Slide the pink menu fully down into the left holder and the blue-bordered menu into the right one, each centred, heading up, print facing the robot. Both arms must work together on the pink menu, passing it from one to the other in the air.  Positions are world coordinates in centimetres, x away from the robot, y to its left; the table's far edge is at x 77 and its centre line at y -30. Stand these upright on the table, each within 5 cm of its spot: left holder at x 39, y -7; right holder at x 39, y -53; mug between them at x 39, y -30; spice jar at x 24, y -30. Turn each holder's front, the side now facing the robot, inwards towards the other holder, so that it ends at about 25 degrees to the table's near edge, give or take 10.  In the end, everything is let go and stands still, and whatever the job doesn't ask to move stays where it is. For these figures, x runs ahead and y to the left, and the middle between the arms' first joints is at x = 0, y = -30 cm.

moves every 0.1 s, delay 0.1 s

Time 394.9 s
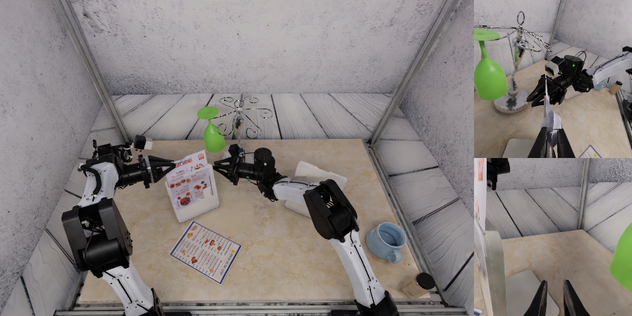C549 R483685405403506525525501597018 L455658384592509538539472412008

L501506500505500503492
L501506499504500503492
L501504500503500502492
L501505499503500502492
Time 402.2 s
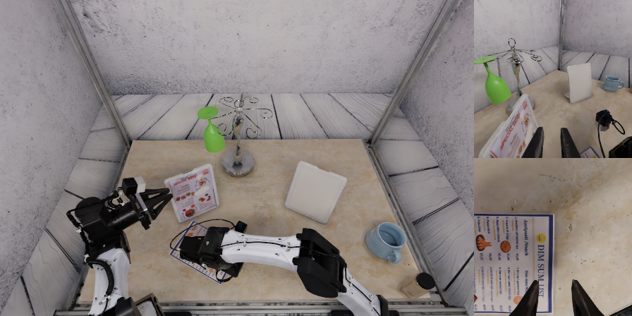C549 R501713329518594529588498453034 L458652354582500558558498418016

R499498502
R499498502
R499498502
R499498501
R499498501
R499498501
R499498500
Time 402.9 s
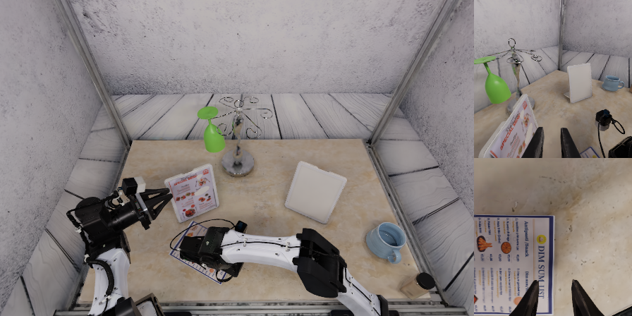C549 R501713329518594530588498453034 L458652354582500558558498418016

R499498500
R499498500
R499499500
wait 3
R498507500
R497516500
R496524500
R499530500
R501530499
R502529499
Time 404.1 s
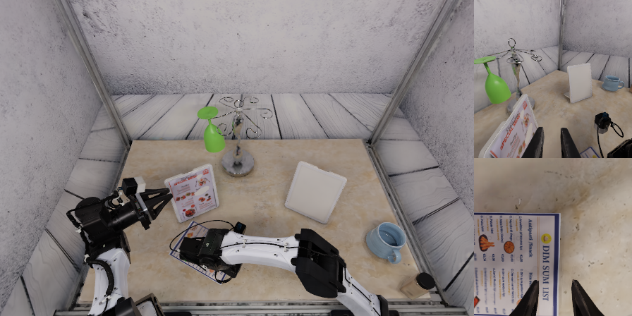C549 R499716329516594530589500454034 L458652354582500558558498418016

R501526499
R502522499
R503521499
R503522499
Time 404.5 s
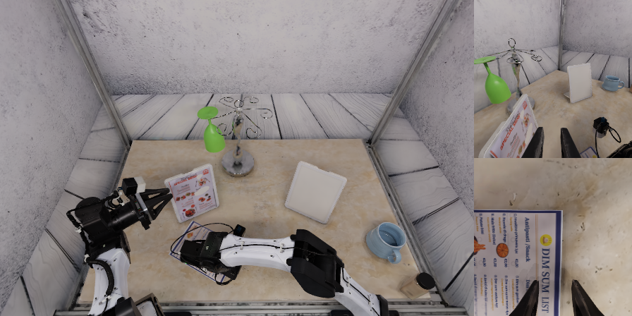C549 R499720329515594530589501454034 L458652354582500558558498418016

R504521499
R504522499
R505522498
R505521498
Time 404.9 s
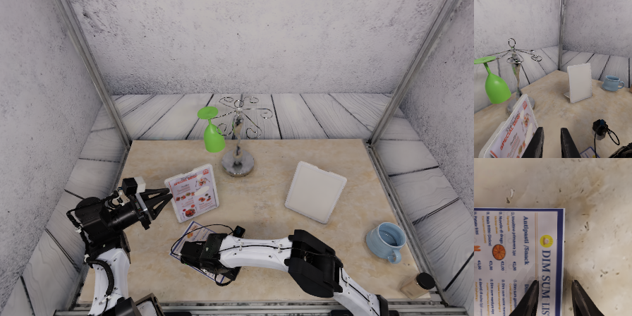C549 R499722330515594531589501454034 L458652354582500558558498418016

R505519498
R505516498
R505516498
R505516498
R505515498
R505515499
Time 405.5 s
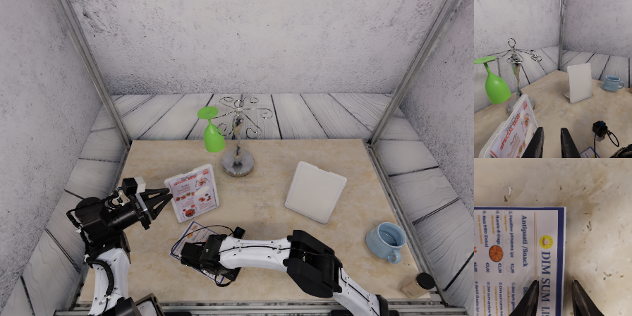C549 R499723330515594531589501454034 L458652354582500558558498418016

R505515498498500498467
R505515498498501498467
R507515497497501497484
R504515497496501498493
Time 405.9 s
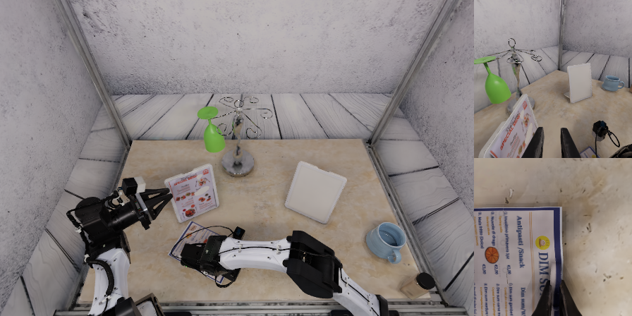C549 R499723330515593533589502454008 L458652354582500558558498418016

R504515497496501498493
R504514497496501498493
R504515497496501498493
R504515496496501498493
R504515496496501498493
R504515496496501498493
R504514497496501498493
R504514497496501498493
R504515496496501498493
R504515496496500498493
R503506498495500496493
R501497500494500494493
R500488501493499492493
R500479501493498492493
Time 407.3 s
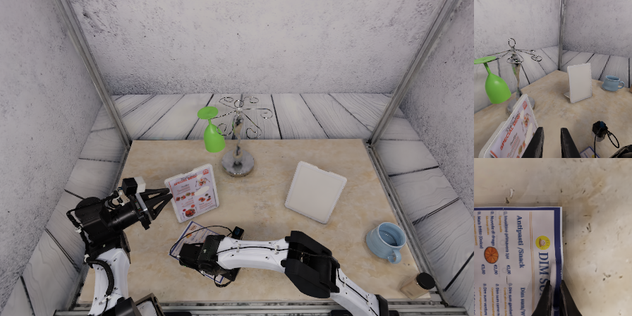C549 R498723330518593532589499454008 L458652354582500558558498418016

R506474502493496492493
R512473503493494490493
R519476504494489489493
R523479506494484488493
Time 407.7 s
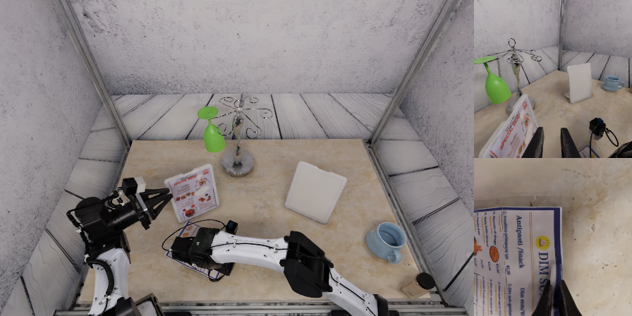C549 R495716331520593531591495458008 L458652354582500558558498418016

R527480507495479487493
R528474510497476489493
R526466512499474492493
R522459515500472494493
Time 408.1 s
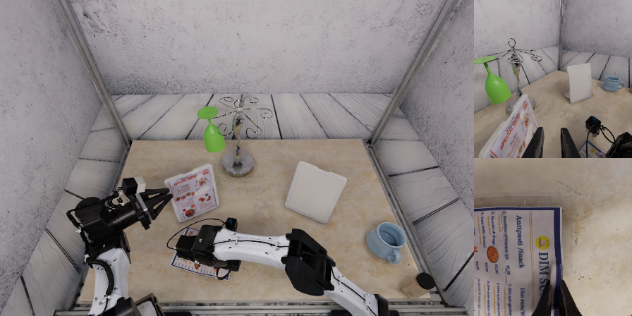C549 R503715332527592530595480476008 L458652354582500558558498418016

R517459517501472496493
R515463518501472496493
R517467517501472495493
R516468517501472495493
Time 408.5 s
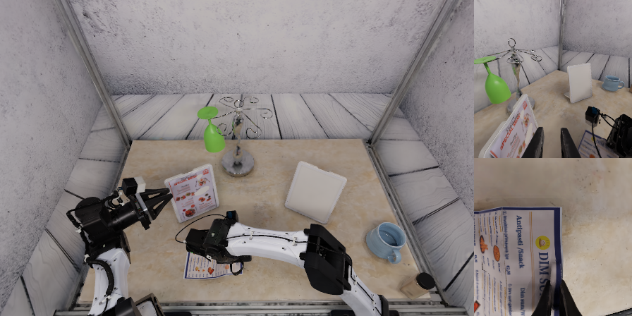C549 R509707335525590535596473502008 L458652354582500558558498418016

R516466517501472495493
R515464517502472496493
R516463517504472495493
R516461517505473493493
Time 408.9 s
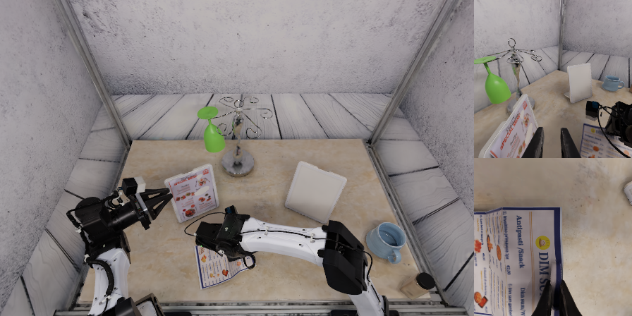C549 R514701338522589540590466527008 L458652354582500558558498418016

R516459517507474492493
R516458517509475491493
R519458516510475490493
R519456516511476490493
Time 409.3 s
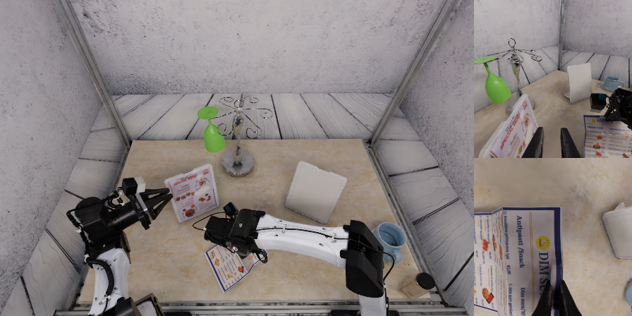C549 R519692341519585549577456547008 L458652354582500558558498418016

R519456517512476491493
R519455517512476491493
R519455517512477490493
R518454518513477490493
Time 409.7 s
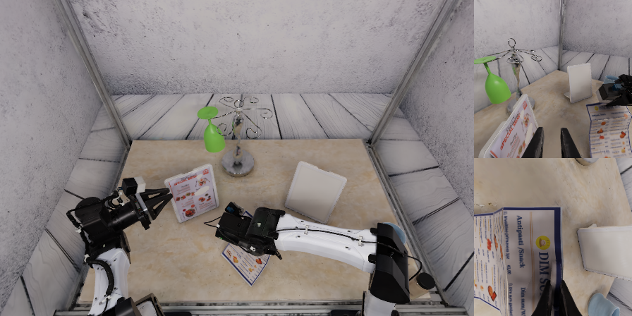C549 R525682344515578560558444559008 L458652354582500558558498418016

R517453518514477491493
R518452517515478491493
R518448517517479492493 L510502502499499501500
R517445518518479493493 L519504503
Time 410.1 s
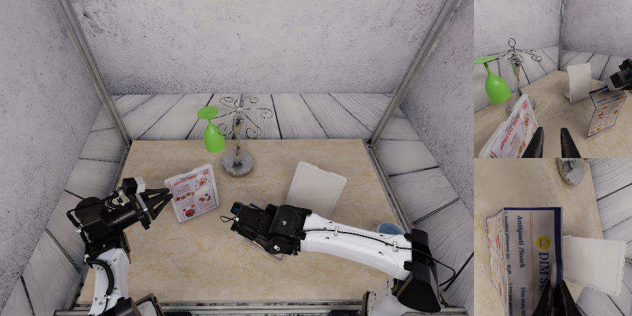C549 R531671347508570571537432563008 L458652354582500557557498418016

R512457514514485496493 L517504503
R511458515513488497493 L522508506498495501500
R511459515512490497493 L528512509497493501500
R513461515511491498493 L532514508497494501500
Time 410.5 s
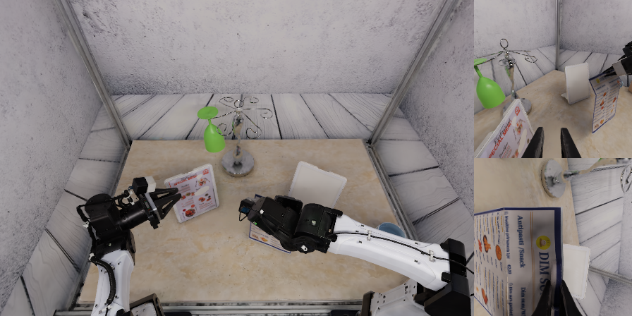C549 R535660351501561579522422559008 L466651354583501556556500417016

R517459516511493499493 L532518510496492501500
R517458516510495500493 L531521513495490501500
R516461515509496500493 L531520514495489501500
R517460516508498501493 L531519513496489502500
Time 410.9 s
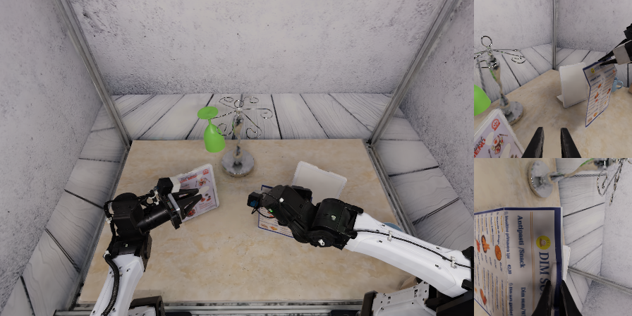C549 R541652355500555583514417555008 L480654355583503555555500417016

R518455517508499503493 L530518515496488502500
R519451517508500505493 L529519515496489502500
R520450517507501505493 L530520517497489502500
R521451516506501505493 L530517518498488502500
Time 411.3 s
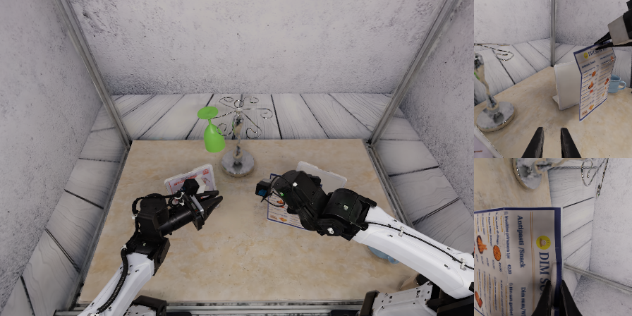C549 R547645361503551586511415551008 L493658356582508557557499418016

R520456515505501504493 L528512517500489501500
R521460515504501502493 L528508520501490500500
R521463516503500501493 L528503524503491499500
R518466515503500501493 L527497524504493497500
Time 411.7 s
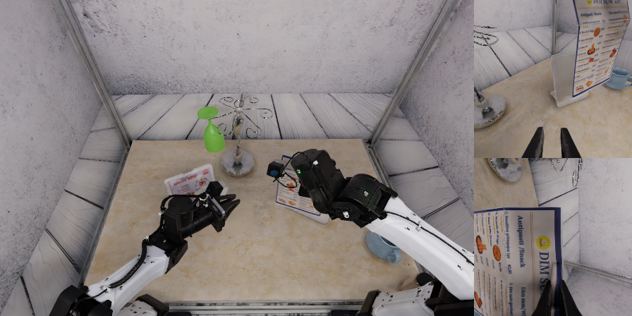C549 R554633366507547588515412546008 L506667359579515560561498420016

R519466516503500501493 L528494526505495496500
R519466516503500501493 L528493529505497495500
R518468516503500501493 L527493528505498495500
R516472516503499501493 L527495529505501495500
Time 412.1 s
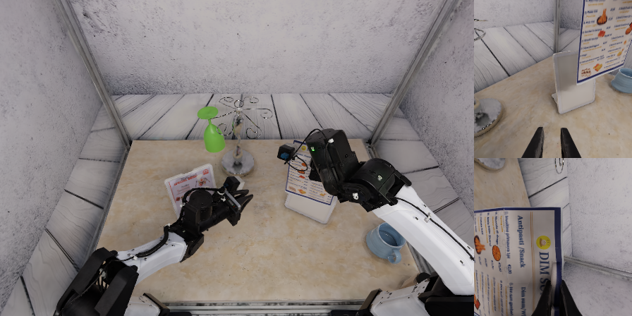C549 R561625372513545588515411544008 L516670367578516561562498422016

R515476516503499502493 L527496530505502495500
R513479516503499502493 L527497530504504495500
R513480518503498502493 L528499529504505495500
R512481519504498503493 L528500528504507495500
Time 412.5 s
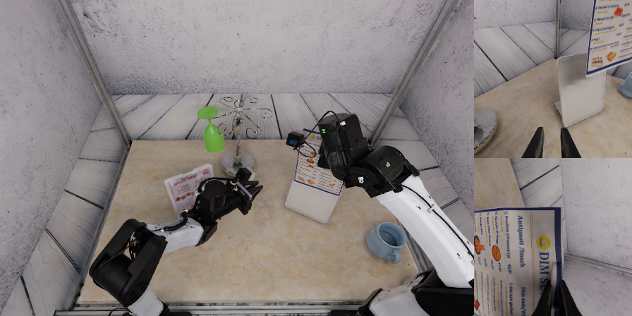C549 R567621378517545588515411543008 L524673377578515560561499421016

R511482519504498503493 L528501528504507495500
R510482520505497503493 L528503528503508495500
R509480522506497504493 L529504527503508495500
R509479523507497504493 L528504527502508495500
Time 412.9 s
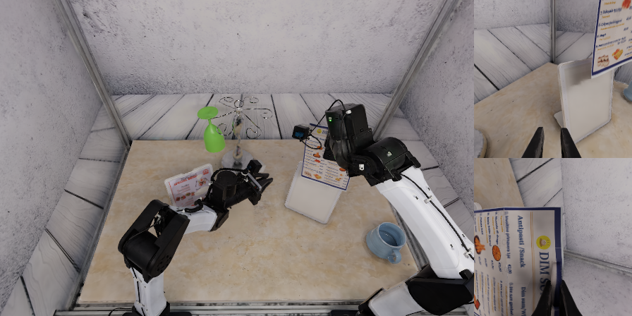C549 R572621383520546586513411545008 L533676387583512555556499417016

R508478523508497505493 L527506528502508496500
R507478522508497505493 L526508529501508496500
R506478520508497505493 L524509528501508497500
R505477519508496505493 L524512526500509498500
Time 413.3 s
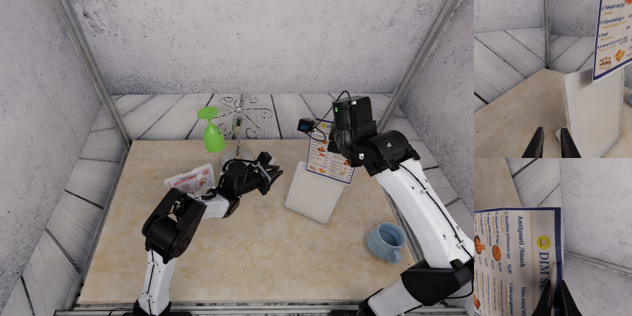C549 R577621390521547586514412545008 L543677397587507549549500413016

R503478516508496505493 L523514522499510498500
R502478514508496505493 L522515519498510499500
R499478510508496505493 L514516512497508500500
R498478507508496504493 L512516508496508501500
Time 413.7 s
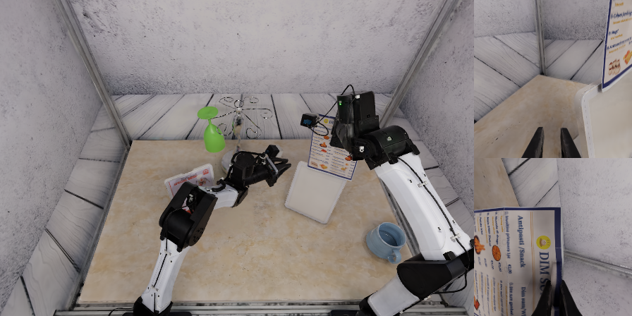C549 R579621394521547586514412545008 L551679404591504541541502409016

R497478505508496504493 L511515505496509501500
R498478504508497504493 L511514506496509500500
R498478504508497505493 L509516505496509501500
R498478504508497505493 L507517504496508501500
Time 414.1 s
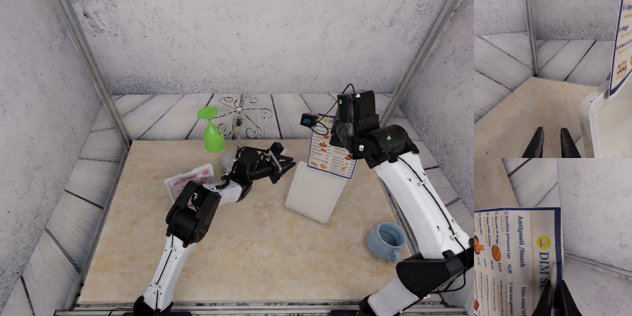C549 R579621395520546586513411545008 L556679406594504534533502406016

R499481503507498504493 L504515503496506501500
R499487502505498503493 L504515502496505501500
R499493500503499502493 L504514502496505501500
R500495499 L505514504497506501500
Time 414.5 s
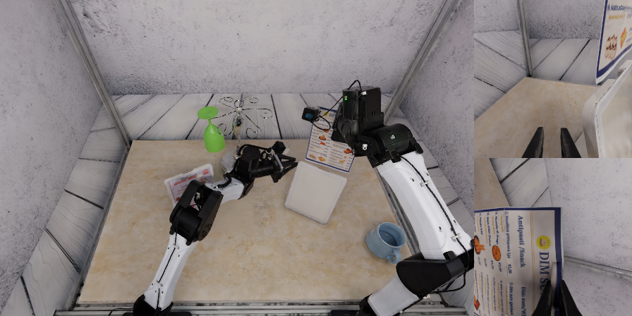C549 R578616396517542589516410540008 L558680407596504528528501404016

R501497498 L504514503496505501500
R501498497 L501515503496503501500
R502498497 L498515502496502501500
R502498497 L498513502497501501500
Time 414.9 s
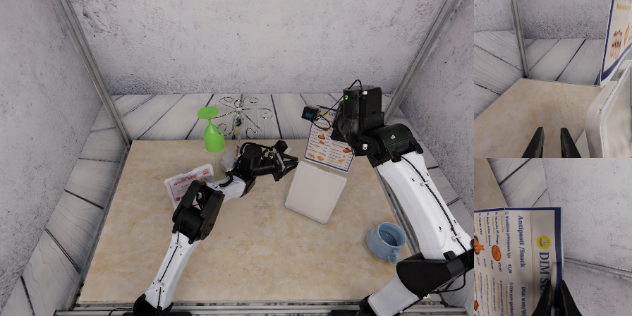C549 R578616396517542589516409539008 L560681407597504523523501403016

R502498497 L498512503497500501500
R501499498 L497512503
L497510503
L498507502
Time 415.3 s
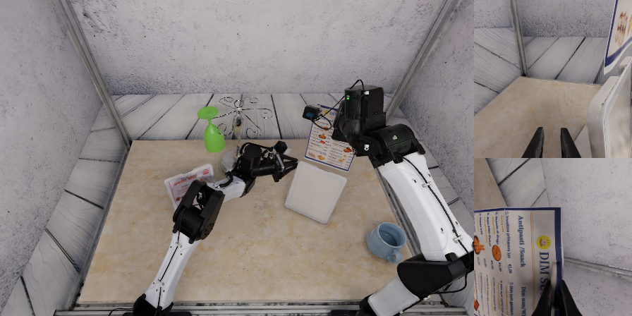C549 R578615396517541590516409538008 L560683408597505523523500403016

R500502500 L499503501
R500502500 L501500499
R500502500
R500502500
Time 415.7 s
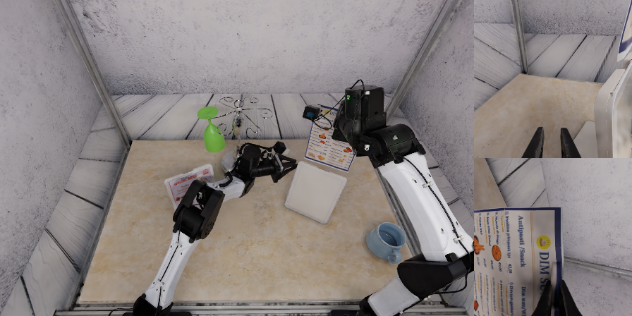C549 R578615396517541590516409539008 L559684408597506523523498403016

R500502500
R500502500
R500502500
R500502500
R500502500
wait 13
R499501500
R498502499
R498502499
R497501498
R497499498
R497498497
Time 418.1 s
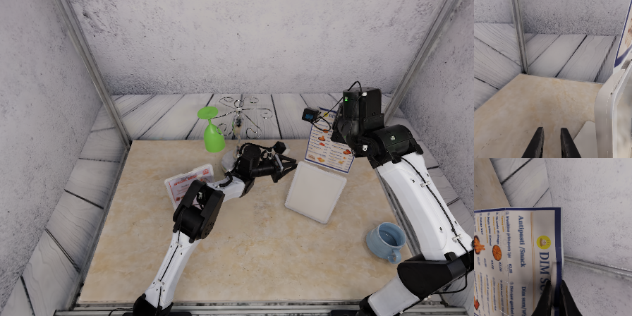C549 R578617396517543589516410540008 L559684408597506523523498403016

R498498497
R497497497
R497494498503500500493
R497492499504500501493
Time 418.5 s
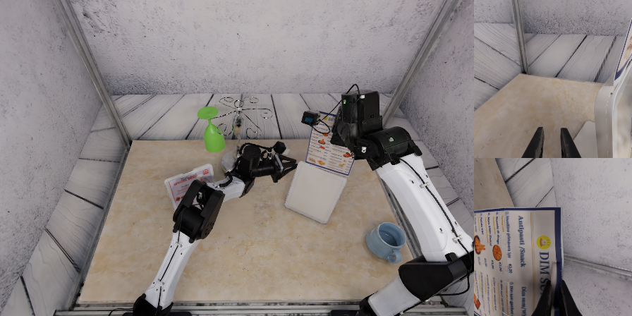C549 R579620395517545588516411542008 L559684408597506523523498403016

R496490499504500501493
R496491499504500501493
R497490499504500501493
R497490499504500500493
